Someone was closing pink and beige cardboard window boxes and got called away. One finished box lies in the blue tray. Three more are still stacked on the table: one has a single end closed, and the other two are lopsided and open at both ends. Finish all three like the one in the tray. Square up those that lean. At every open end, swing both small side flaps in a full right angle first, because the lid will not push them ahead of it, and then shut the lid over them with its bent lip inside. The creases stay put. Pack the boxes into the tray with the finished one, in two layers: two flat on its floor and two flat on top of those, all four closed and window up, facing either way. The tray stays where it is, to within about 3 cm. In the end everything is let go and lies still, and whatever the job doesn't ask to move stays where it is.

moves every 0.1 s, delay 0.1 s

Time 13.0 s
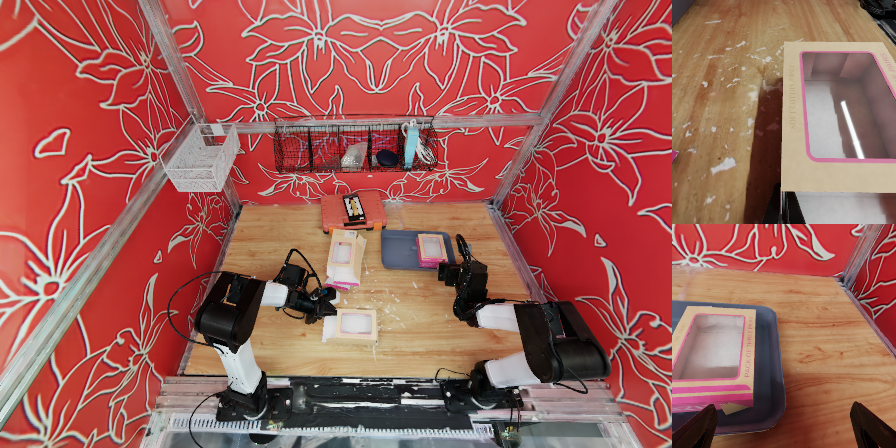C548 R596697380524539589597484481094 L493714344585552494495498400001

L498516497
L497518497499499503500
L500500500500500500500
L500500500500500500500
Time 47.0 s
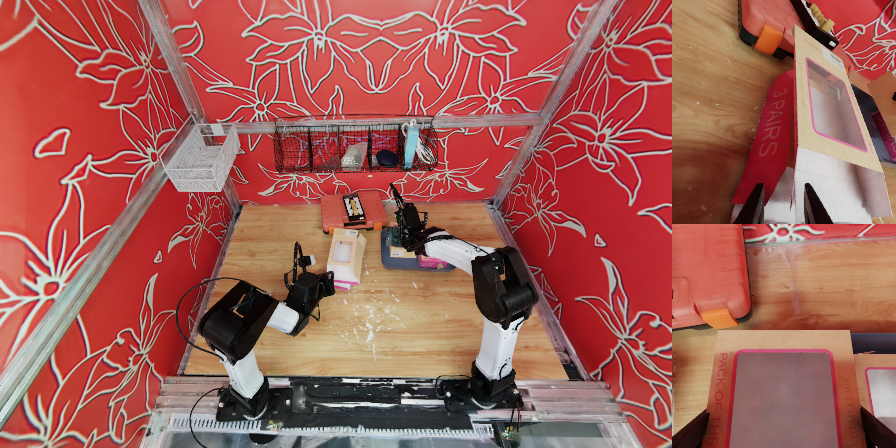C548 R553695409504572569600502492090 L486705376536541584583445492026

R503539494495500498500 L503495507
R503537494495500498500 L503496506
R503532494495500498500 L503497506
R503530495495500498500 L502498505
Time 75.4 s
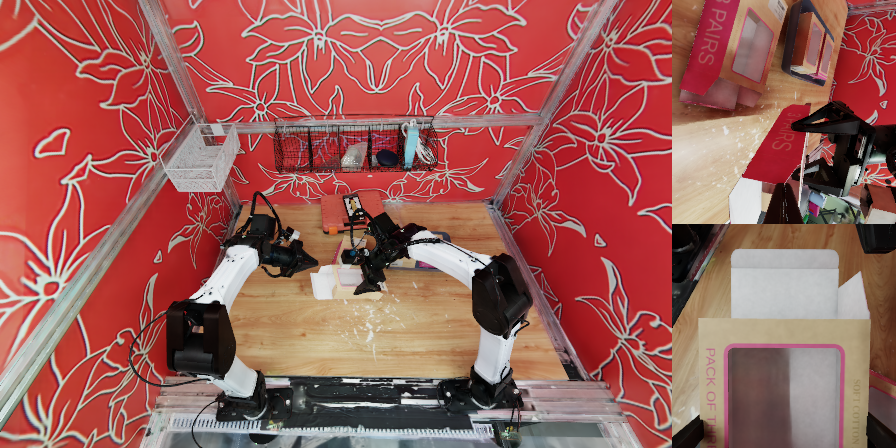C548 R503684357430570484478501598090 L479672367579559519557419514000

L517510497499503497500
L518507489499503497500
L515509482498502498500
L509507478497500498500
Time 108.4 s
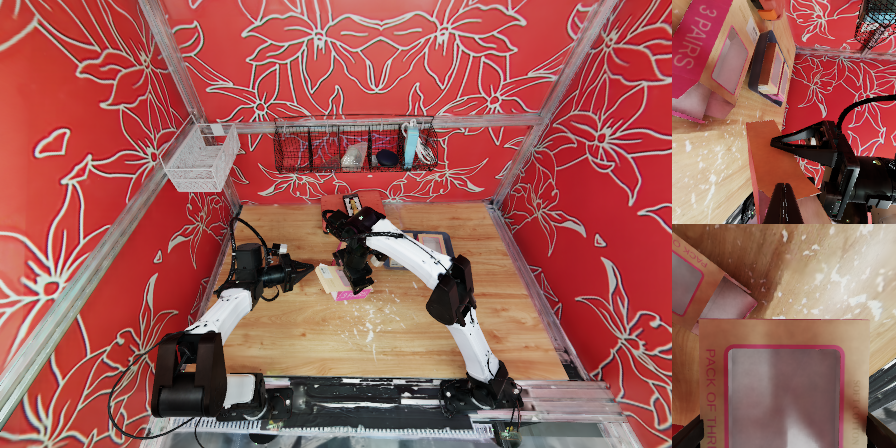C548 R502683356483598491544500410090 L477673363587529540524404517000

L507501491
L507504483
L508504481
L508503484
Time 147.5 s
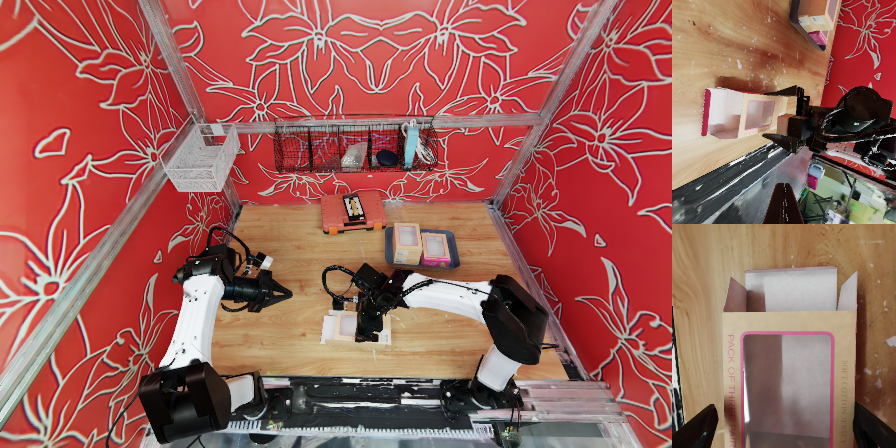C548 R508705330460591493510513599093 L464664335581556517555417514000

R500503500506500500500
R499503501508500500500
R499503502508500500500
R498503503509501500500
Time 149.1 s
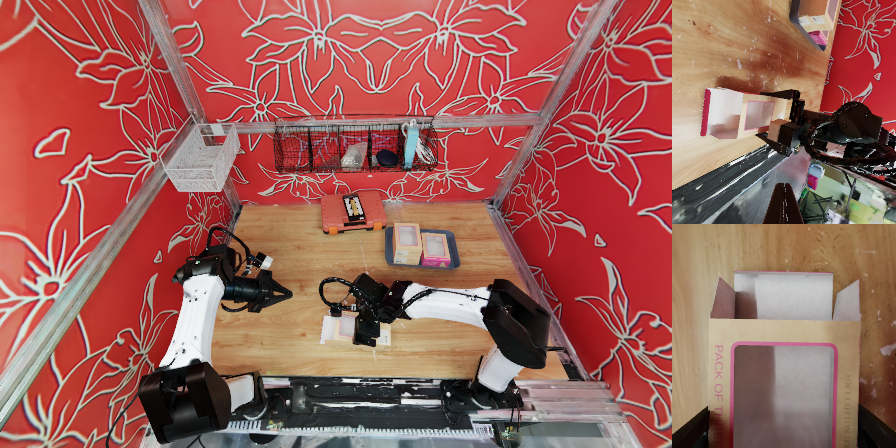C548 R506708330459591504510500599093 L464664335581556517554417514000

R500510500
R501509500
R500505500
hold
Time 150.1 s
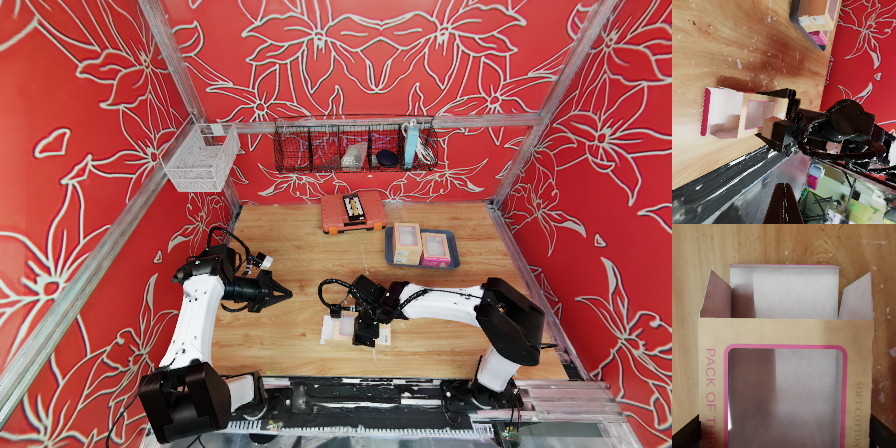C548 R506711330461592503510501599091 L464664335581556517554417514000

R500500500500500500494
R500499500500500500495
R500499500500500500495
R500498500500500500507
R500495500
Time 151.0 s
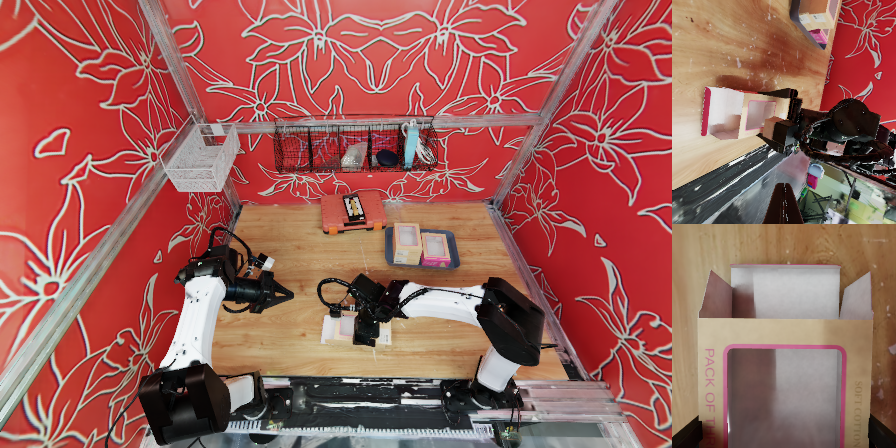C548 R506709330462593502510502599090 L466665335581556516554417514000

R499447504501495507500 L509502507
R499452513500491511500 L508502508
R501458522499488514500 L509502508501498498500
R501465523498487514500 L509502507
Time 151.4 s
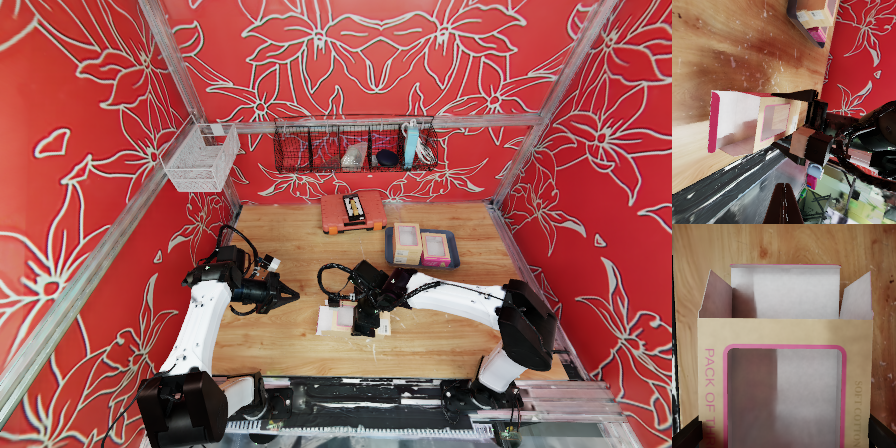C548 R505695335455589502506502600090 L469667335582555516553416513000

R497468526499485516500 L509502506
R493474525499483516500 L509501507
R493481524498482515500 L509501507501499499500
R495487515498486512500 L505501507
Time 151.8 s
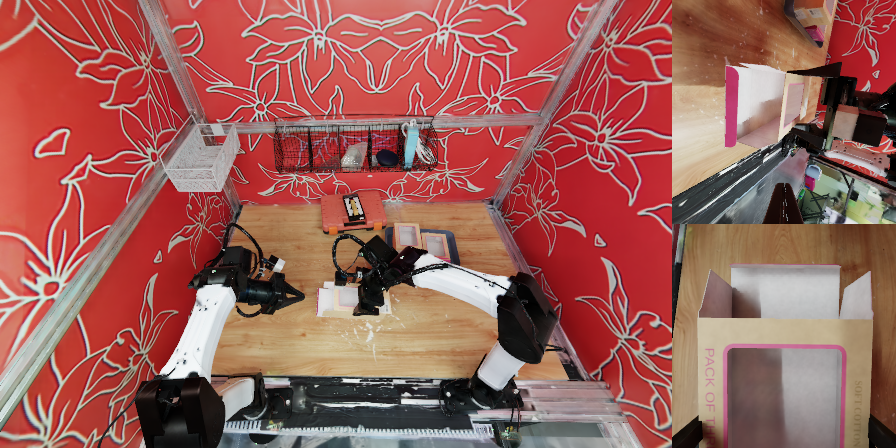C548 R505689345444583498498502600090 L472667336583554516552416513000

R496487511499487511500 L504501507
R496485509499488511500 L504501506
R494485511499489511500 L505501505
R496486512499491510500 L504501505501498499500
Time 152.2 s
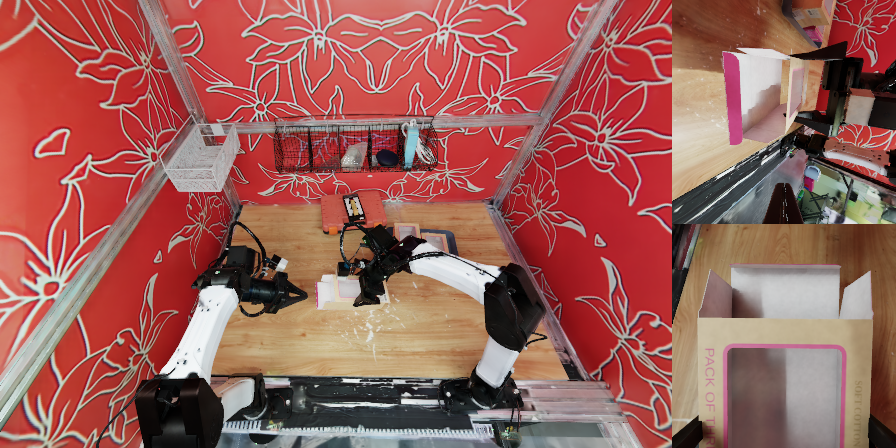C548 R504687351438578491488502599090 L474668337583553516551415513000

R498488509499492509500 L502501505
R497488506499492508500 L502500505
R497488505499493507500 L503499505
R498489506499494507500 L503499504
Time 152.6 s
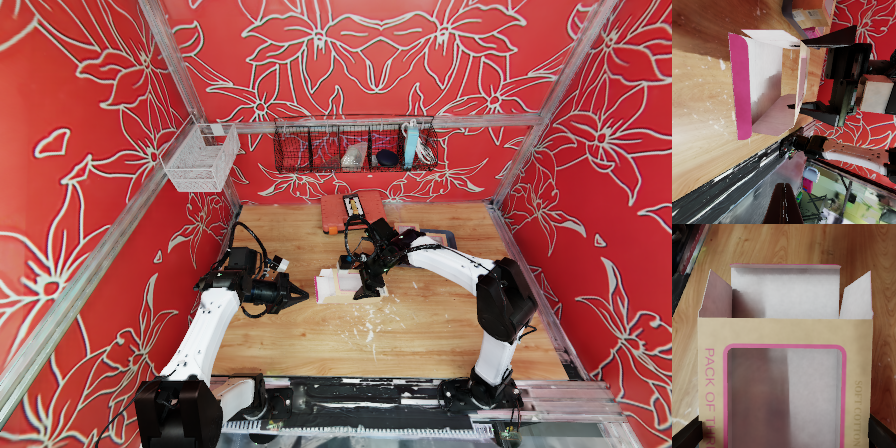C548 R503686355435575488484502599090 L475669337584552517551415514000

R499489506499494507500 L502500504
R499490504499495506500 L501500504
R499491501499496505500 L501500504
R499491499499496505500 L501499504
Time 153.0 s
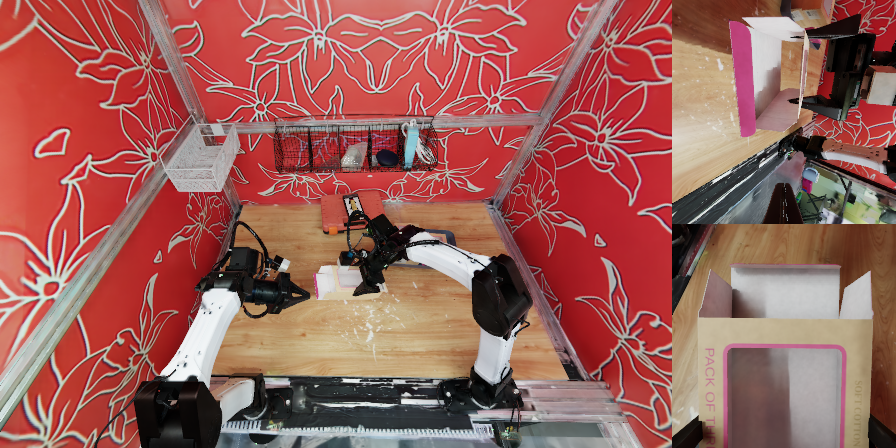C548 R503686357433573486481501598090 L475669337584552517550415514000

R499491498499497504500 L501499503
R499492499499497504500 L500499503
R500492499499498503500 L499500502
R500493500499498503500
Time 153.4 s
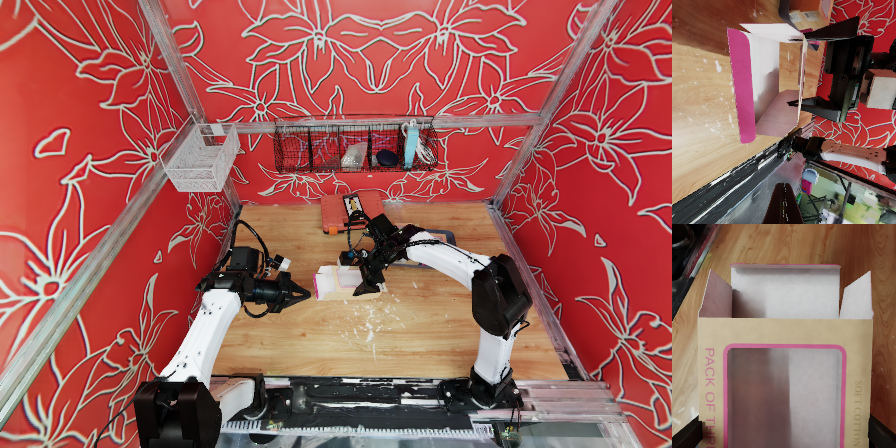C548 R503685357432572485480501598090 L476668338584552517550414513000

R500496500
R500498499
hold
hold
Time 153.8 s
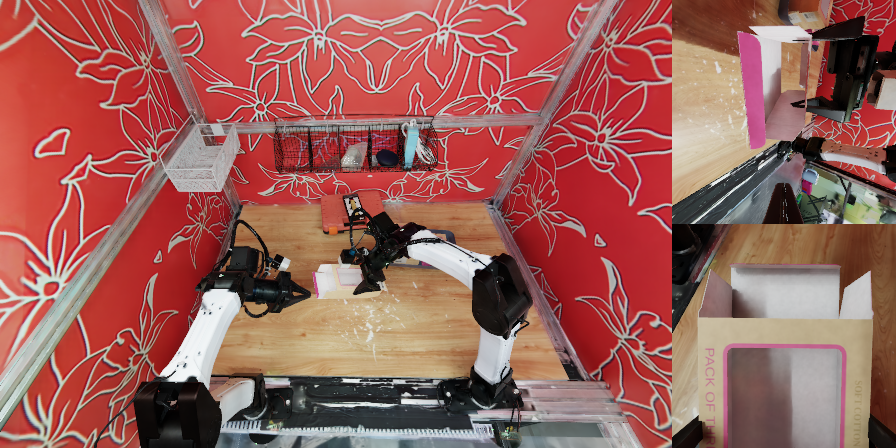C548 R503683356430570483478501598090 L476668338584552518550414513000

hold
hold
hold
L514504498499501503500
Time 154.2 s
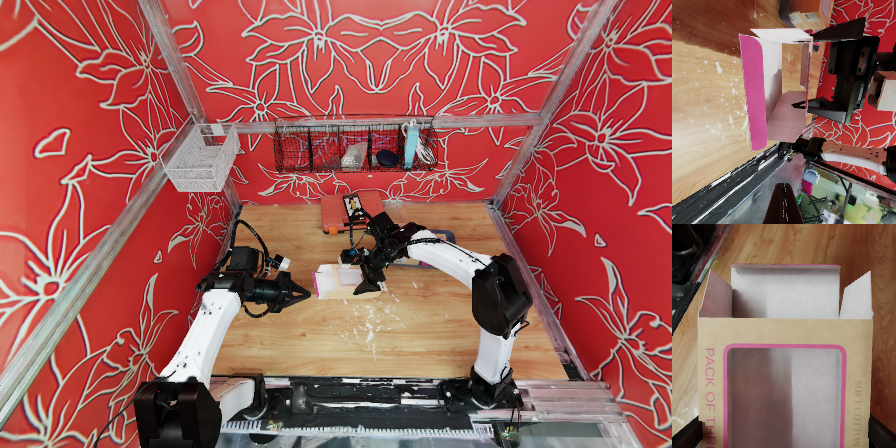C548 R503683356430570483478501598090 L475669338584552518550415513000

L529508496498502506500
L535509495498502507500
L529511505499498506500
L521514514500495503500
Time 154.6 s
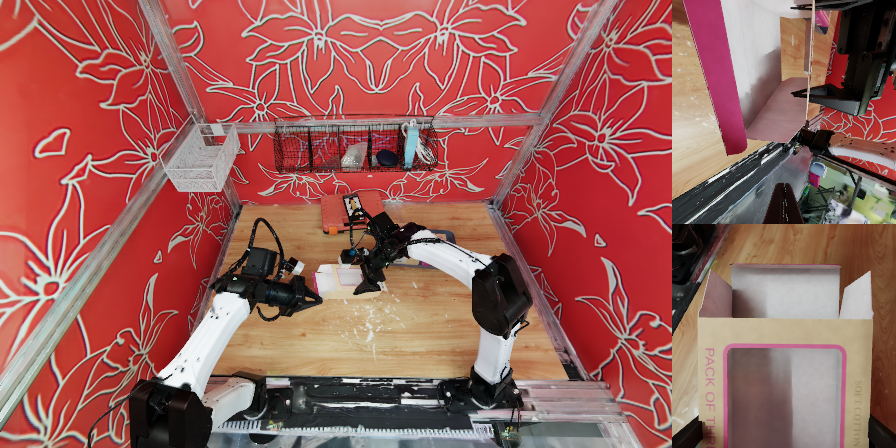C548 R503683356430570483478501598090 L486671334581557510556418511000

L511512522500494502500
L504508525500495501500
L502504526501497500500
L502500524
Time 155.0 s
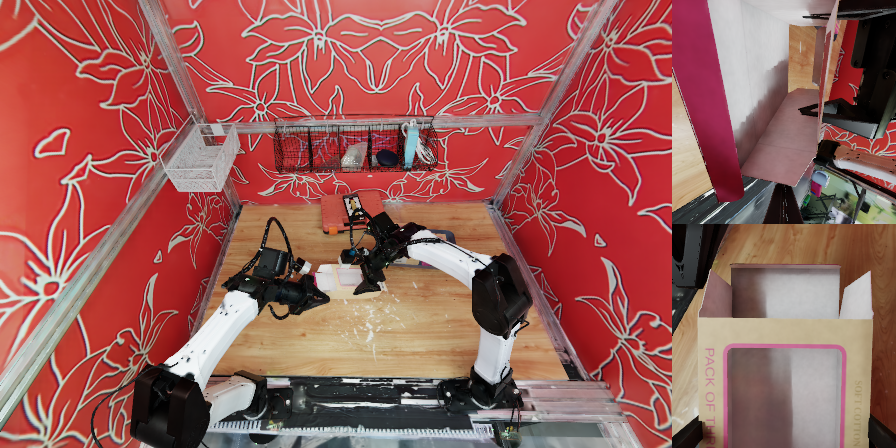C548 R503683356430570483478501598090 L488676337580559512558420515000

L503496525503499499500
L504494524504499499500
L504494519504499499500
L505495517504499499500
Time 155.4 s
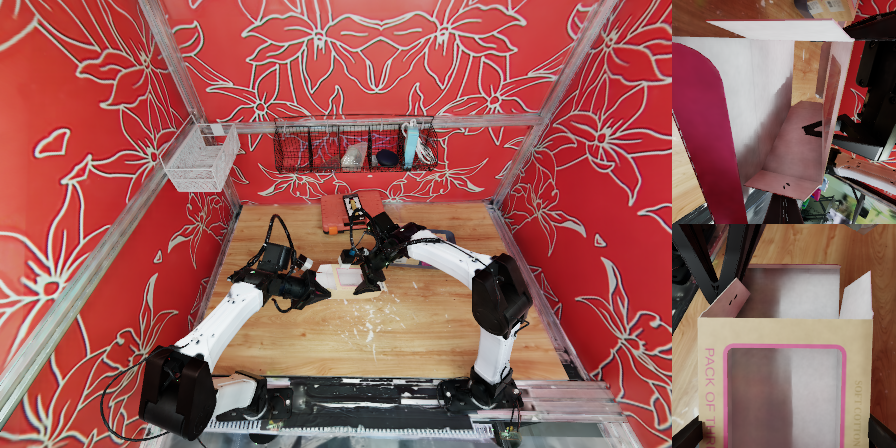C548 R503683356430570483478501598090 L489677342579560512558420516000

L505495516504499499500
L506496515503500499500
L508496515503500499500
L509496514503500499500
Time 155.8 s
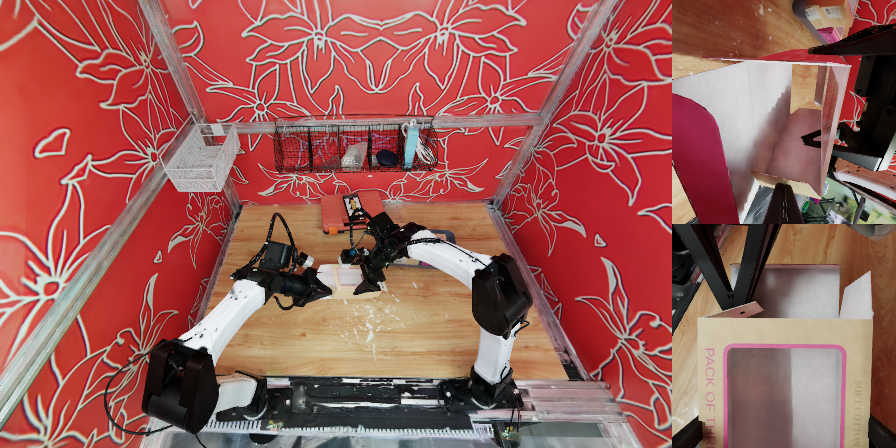C548 R503683356430570483478501598090 L490678344579559513558420516000

L509496512503499499500
L507495511503499499500
L505494510
L503495508
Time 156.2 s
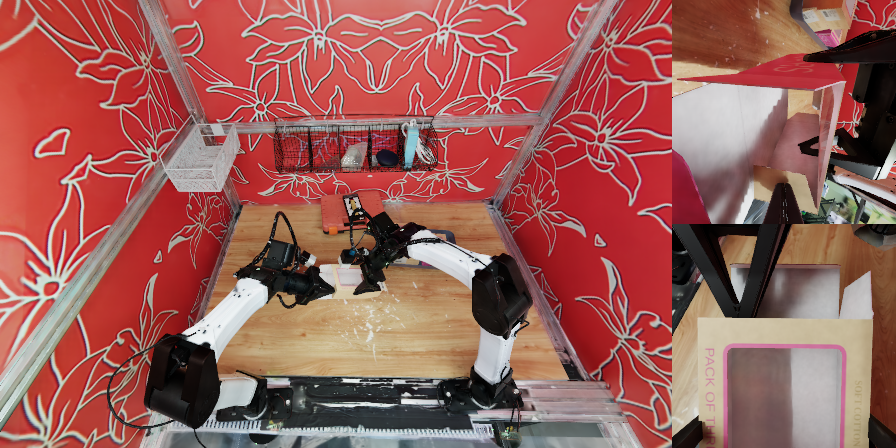C548 R503683356430570483478501598090 L491678346580559514557419515000

L503496507
L503496507
L503496507
L503496506
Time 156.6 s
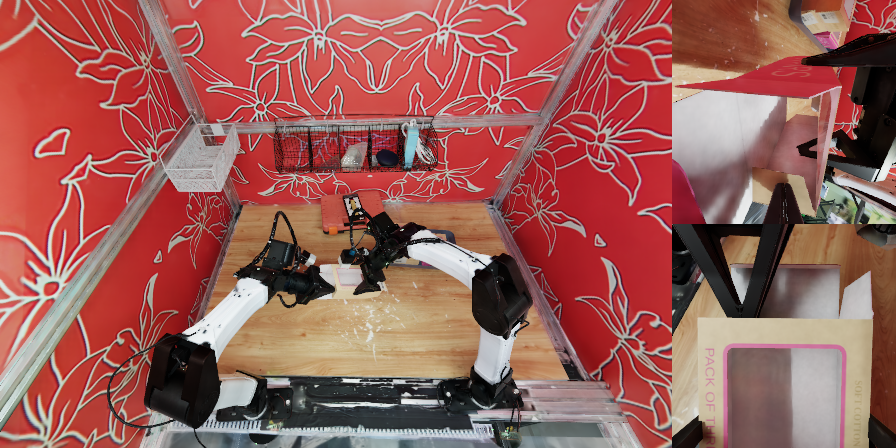C548 R503683356430570483478501598090 L491678346580559514557419515000

L502496505
L501498502
hold
hold
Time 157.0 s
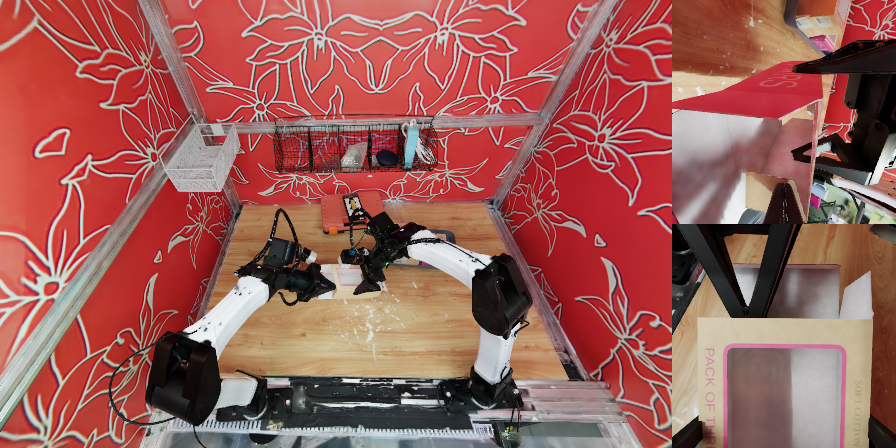C548 R503683356430570483478501598090 L492677348580558515557419514000

hold
L487494504
L475487509
L472485508
L473488512499503500500
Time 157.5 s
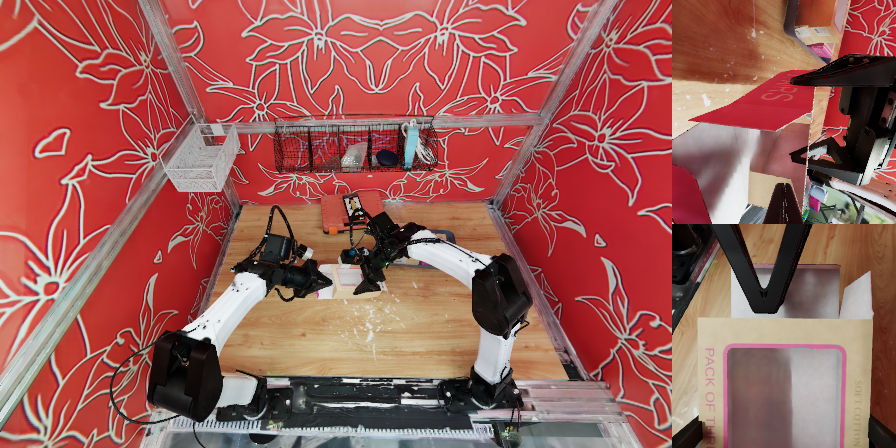C548 R503683357430570483478501598090 L488674352579559518557419514000

L477492513497505500500
L476493519496505499500
L483498524497505498500
L493501526497505498500
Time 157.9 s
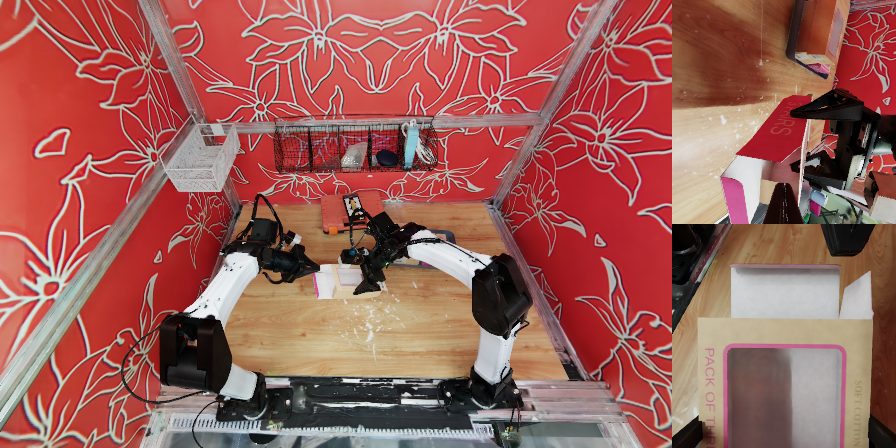C548 R503683357430570484478501598090 L480671361578560519558420514000

L500504521497505497500
L509508509498504497500
L516510498498503497500
L515507491499502497500
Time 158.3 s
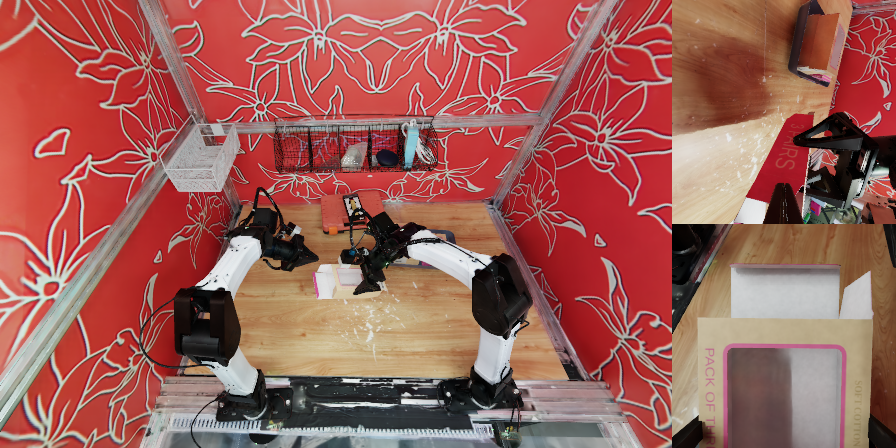C548 R503683357430570484478501598090 L479672370578560517559420514000

L512507487498501497500
L506505483497500498500
L504499480
L504496480
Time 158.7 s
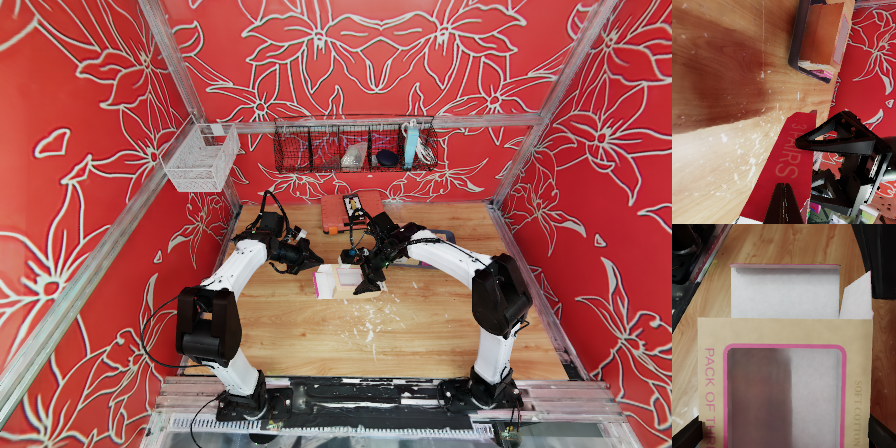C548 R503683357430570484478501598090 L483676368579560515558420514000

L504497480
L505500482
L505503484
L506504485
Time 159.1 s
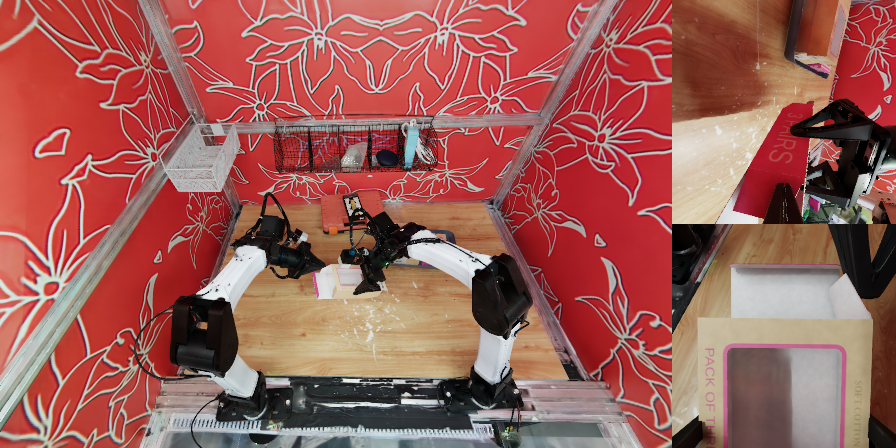C548 R503683357430570484478501598090 L485675364580559515557419514000

L506503487
L503502489
L503502490
L504503490
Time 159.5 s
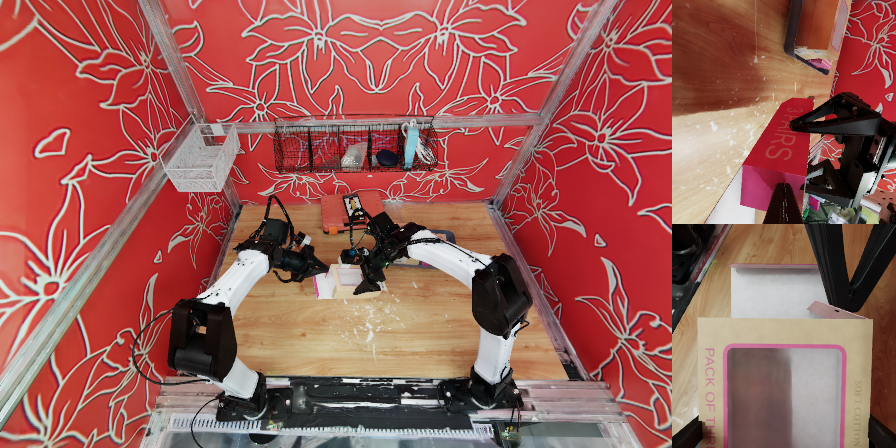C548 R503683357430570484478501598090 L487675362580559515557419514000

L503502490
L504502491
L503502492
L502503492
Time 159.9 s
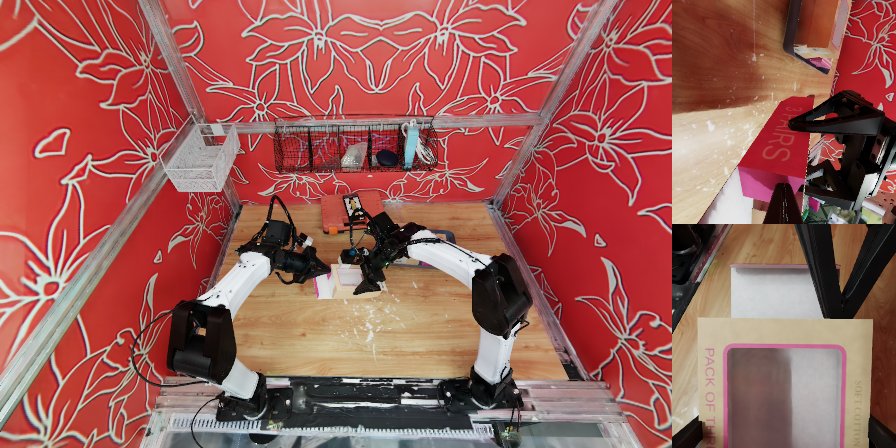C548 R503683357430570484478501598090 L489676361580559515557419514000

L501502492
L499501493
L498501493
L498501492
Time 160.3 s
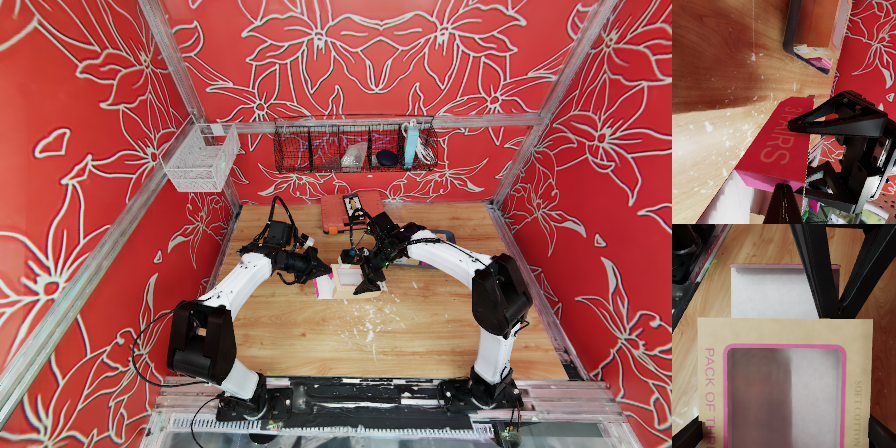C548 R503683357430570484478501598090 L489676361580559515557419514000

L498501492
L499500494
L499500497
L499501498
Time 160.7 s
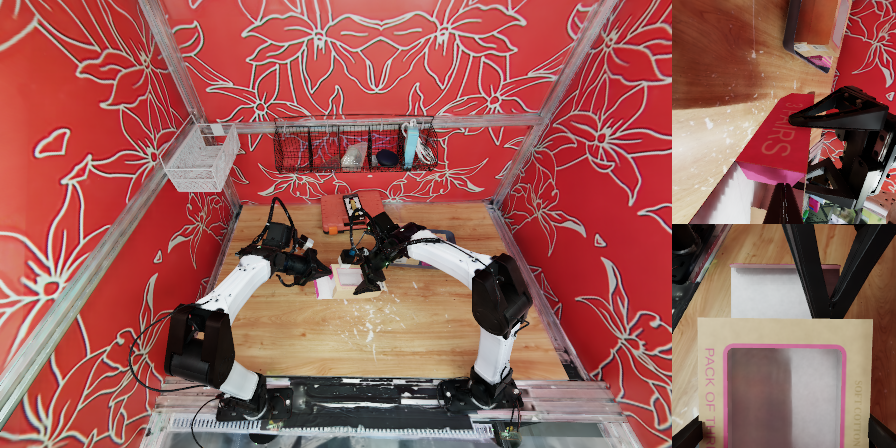C548 R503683357430570484478501598090 L489676360580559515557419514000

L499502498
hold
hold
hold
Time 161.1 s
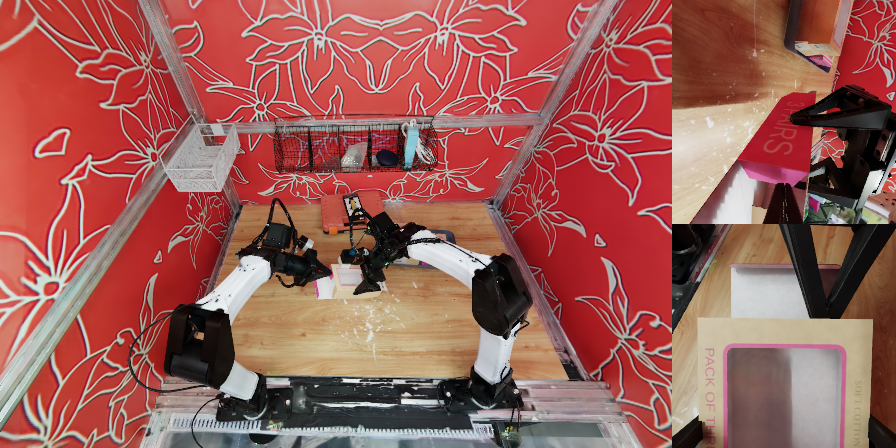C548 R503683357431570484478501598090 L489676359580559515557419514000

hold
L489493492
L478486486
L473482482
L468487478502501492500
L468494475503503485500
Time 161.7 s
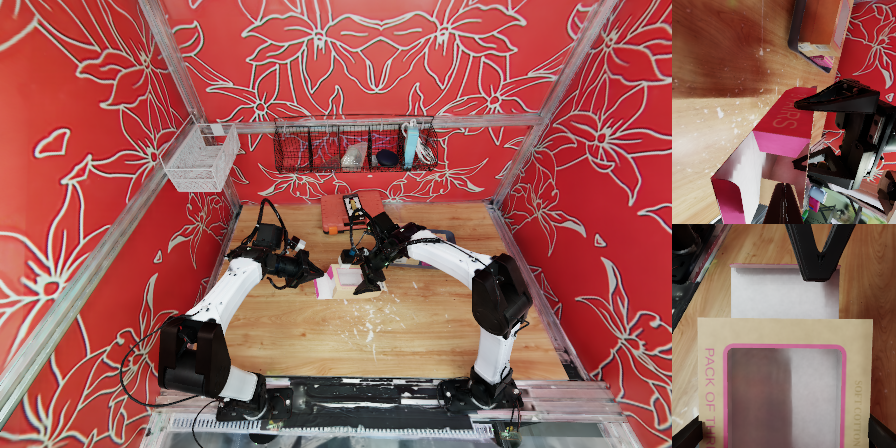C548 R503683357431570484478501598090 L482673356579559517557419515000

L476500477502504484500
L486513483503505484500
L493522490505506484500
L496521494505505486500
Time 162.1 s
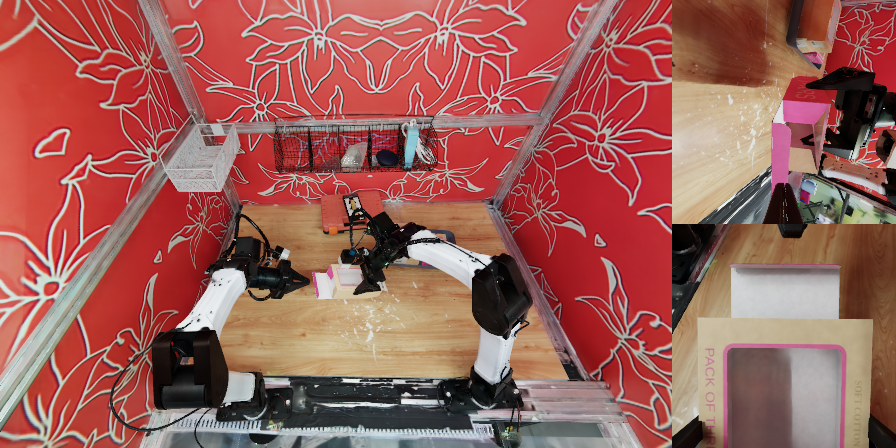C548 R503683357431570484478501598090 L473676350585550518547413516000

L508518504505503490500
L524515509506503493500
L532496511505502494500
L535476514504501495500
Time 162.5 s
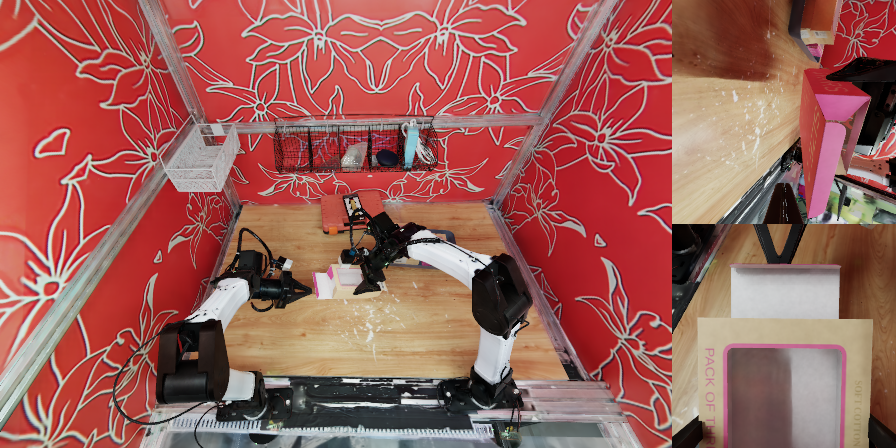C548 R503683357431570484478501598090 L476684348589543516542410514000

L528470517504499496500
L522474517504498497500
L516482517503497498500
L512487515502497499500
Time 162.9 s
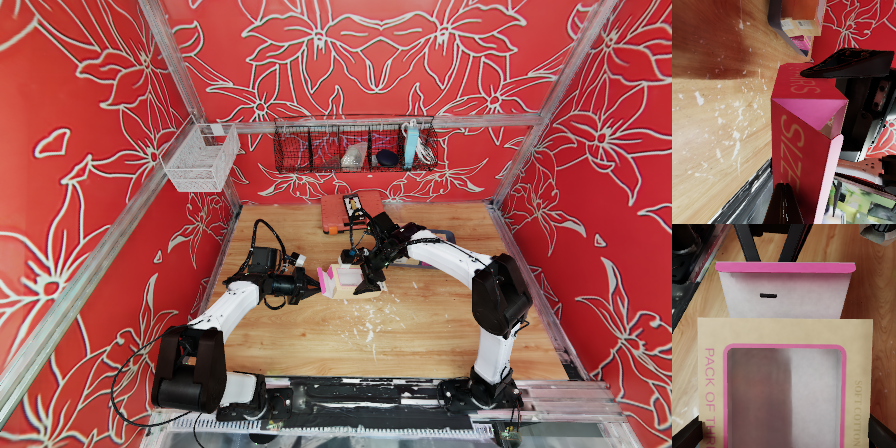C548 R503683357431570484478501598090 L485679349590540515539409512000

L511487514503498500500
L510489513503498500500
L510490513504499499500
L510492512504499499500
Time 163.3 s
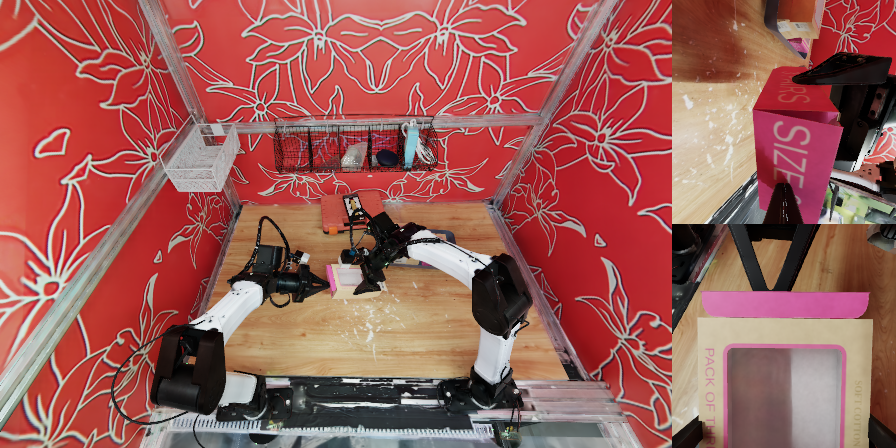C548 R503683357431570484478501598090 L488678350590541515539409513000

L509494512504499499500
L507495511503499499500
L504496510
L503497509
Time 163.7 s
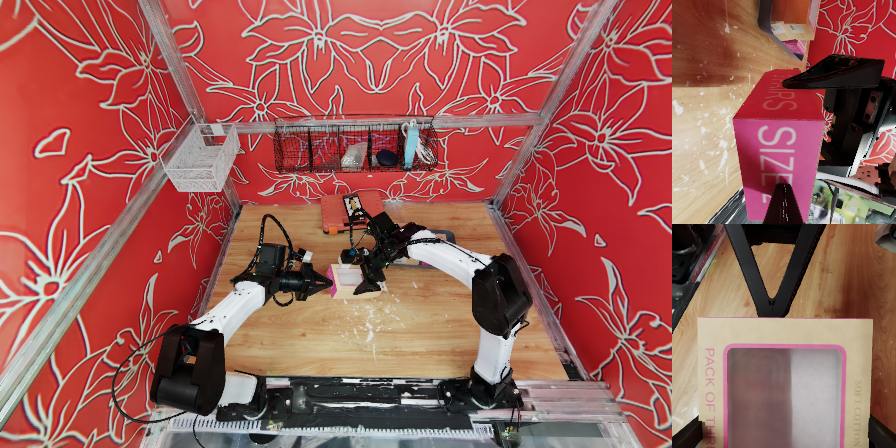C548 R503683357431570484478501598090 L490677351590540516538408512000

L502498508
L502498508
L502498507
L502498507
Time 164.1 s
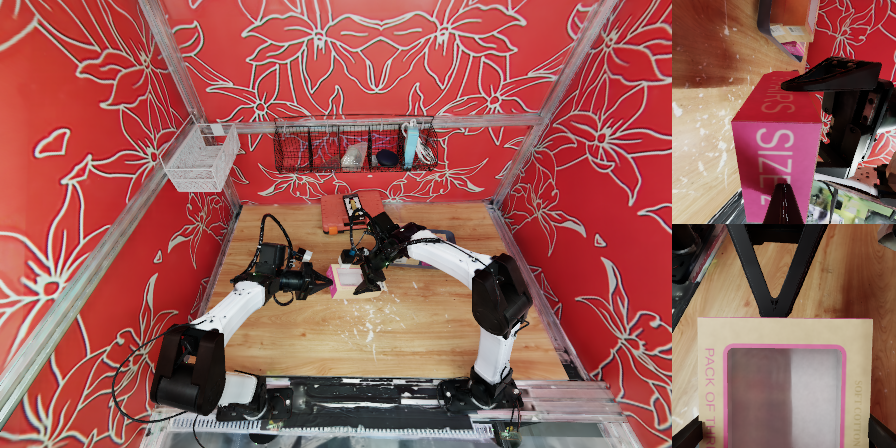C548 R503684357431570484478501598090 L490677352590540517538408512000

L502498506
L501497504
L501497502
L501498501
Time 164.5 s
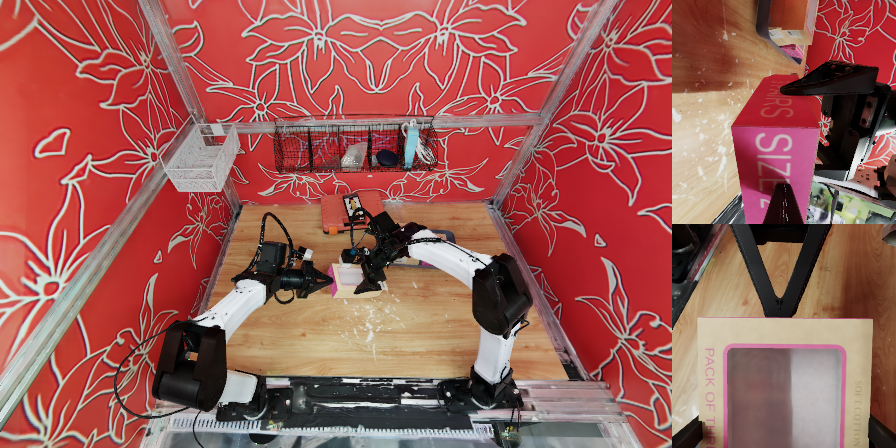C548 R503684357431570484479501598090 L491677353590539517538408511000

hold
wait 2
L483492497500497500500
L467485494500494500500
R498499500493507497500 L457478483501491500500
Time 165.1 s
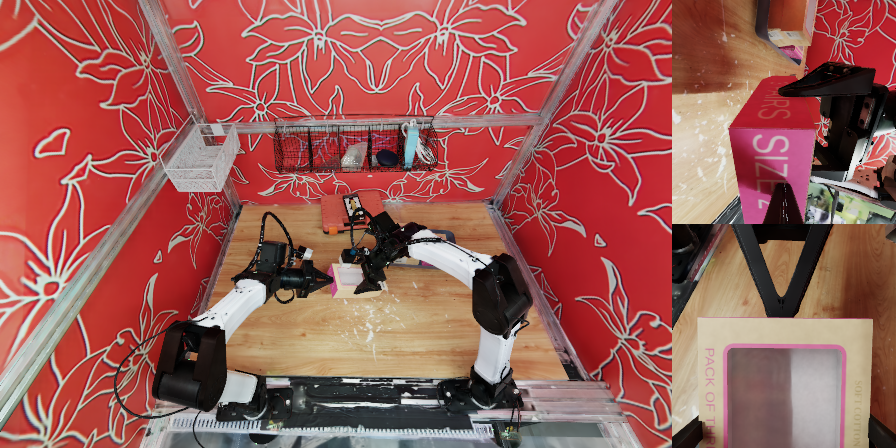C548 R503684357431570484479501598090 L487676354589540520538408513000

R497500501486514493500 L457472470501491499500
R495500502475528487500 L473474453500494499500
R495500504466539481500 L486481442497494498500
R497499504462548477500 L496490435493494498500
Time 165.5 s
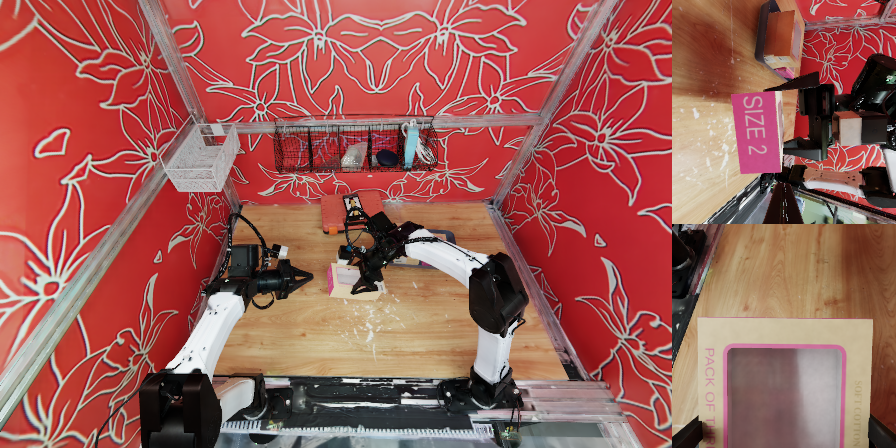C548 R502684357433572483493517598090 L477665348586538534537408509000

R499501504459553475500 L499495436491492498500
R502503502460557473500 L499504457489493499500
R504504502460559472500 L499513477488495499500
R506503501463561472500 L498520493487496500500
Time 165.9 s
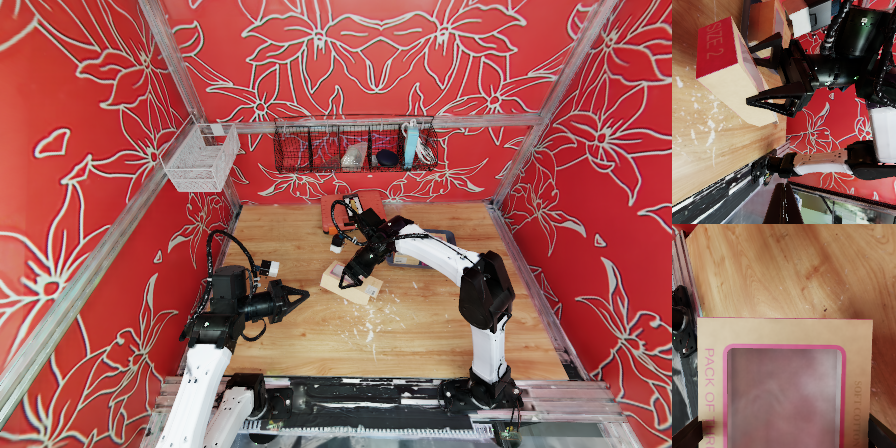C548 R499684357443580483549550571090 L476656331585534540535406507000

R507502502465563472500 L498521497489497500500
R508502501468564473500 L498517496492498500500
R509502501470565473500 L499514495493499500500
R510502500473566473500 L499511496495499500500
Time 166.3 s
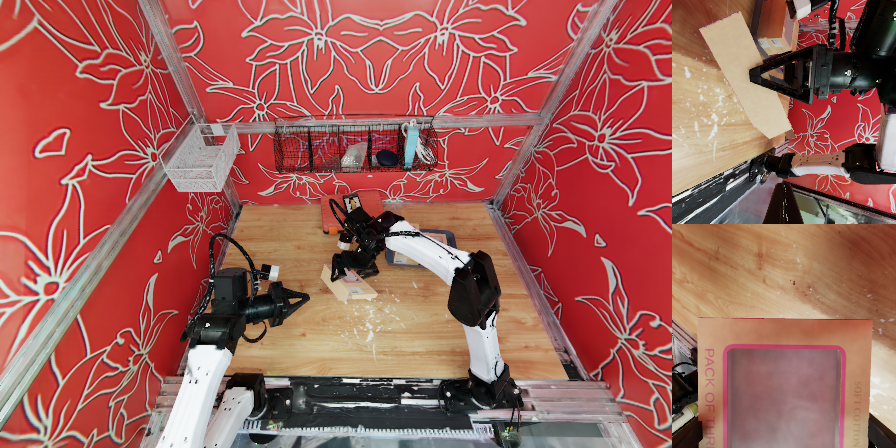C548 R498684357452587485584550521090 L476660331584537539534407514000

R510501500475566473500 L499505497
R512500500479567473500 L504505501
R513500499481568473500 L510505504
R515500499484569474500 L515506507
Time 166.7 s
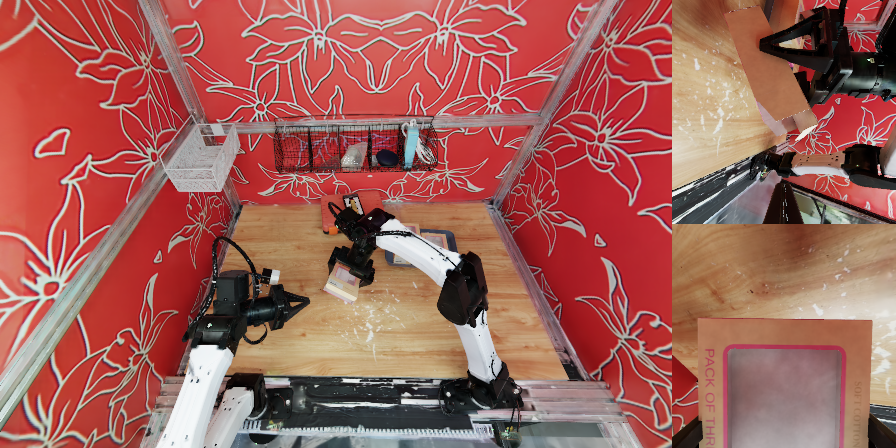C548 R498683356464592486586527458090 L477663330584539537534408519000

R516499499486569474500 L515503511503499500500
R516500500491551480500 L509498512504498500500
R516501501495533485500 L504495512505498500500
R516502502498518489500 L501494510504498499500
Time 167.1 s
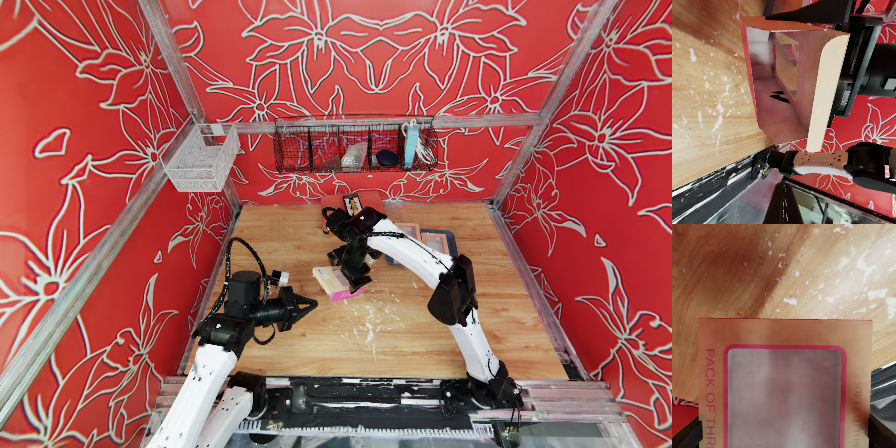C548 R498683355475596489550503413090 L481665331584540536535409520000

R513501503501510492500 L500495507504499499500
R510501504502506493500 L500495505504499499500
R509501504502504494500 L501496504504500500500
R508500503502502495500 L501497503
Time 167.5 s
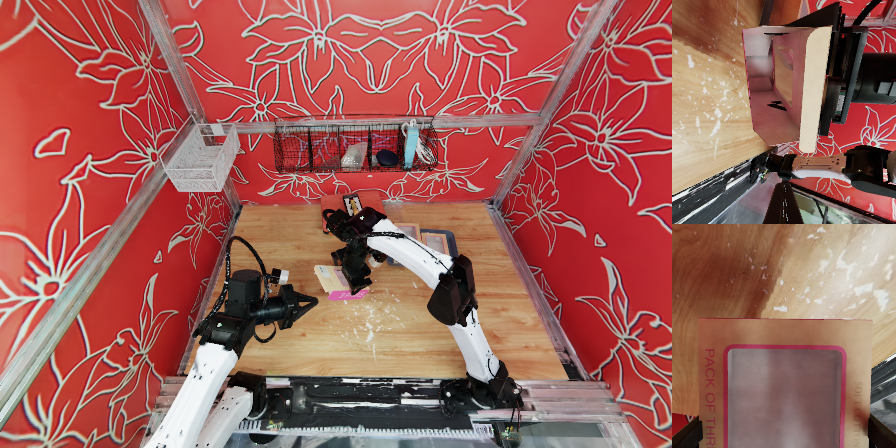C548 R500683355478597490543500410090 L481665332584540537535408519000

R505500502502500497500 L500498503
R503500501 L500498502
hold
hold
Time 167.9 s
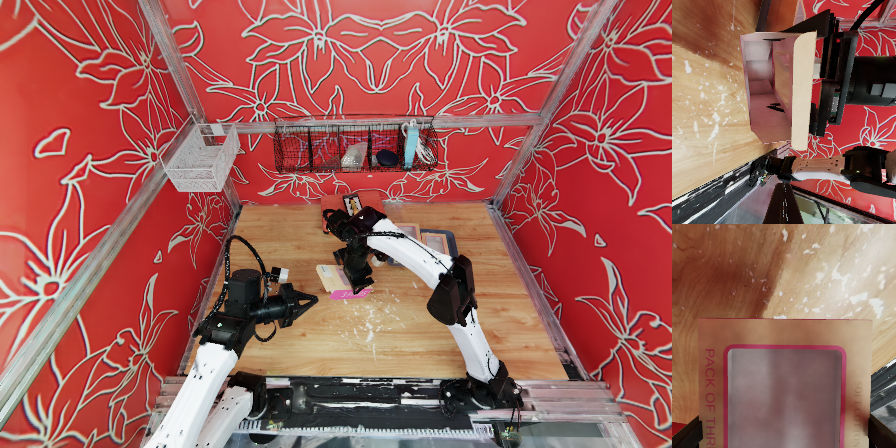C548 R502683356482598492542500409090 L481664332584539538535408517000

hold
hold
L511509499501500497500
L523518499502500494500
L528524498502500492500
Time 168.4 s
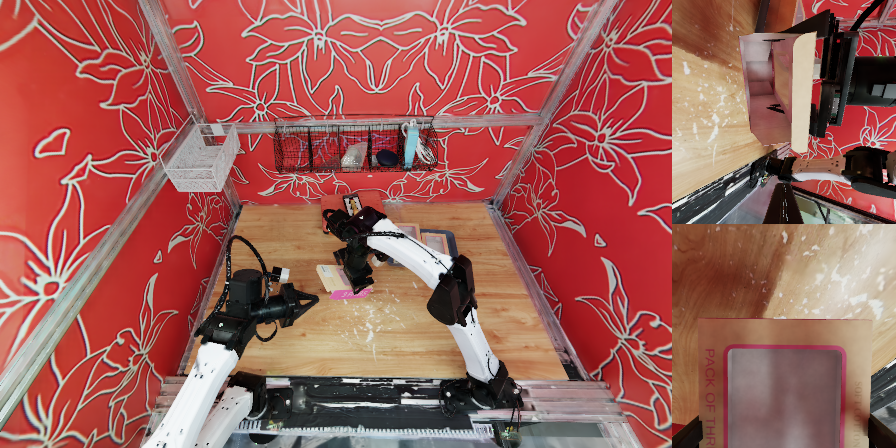C548 R502683356482598492542500409090 L484669332585538536534408517000

L525513509502497493500
L523499520505495493500
L513491527505494495500
L503495526503495496500
